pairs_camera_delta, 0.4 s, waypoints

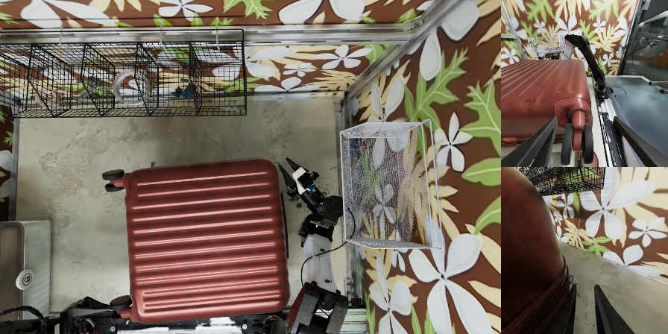R 103 -7 811, -62 -77 16, 78 -62 4, 23. L -344 379 654, 99 -3 11, 4 100 -7, 75. Camera 933, 0 -7 -100

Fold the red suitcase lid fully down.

R: position x=-20 y=-19 z=+7 rotation rx=-3.0 ry=+0.2 rz=-4.6 grip=-1 | L: position x=+0 y=+0 z=+0 rotation rx=+0.1 ry=+0.0 rz=+0.1 grip=+1
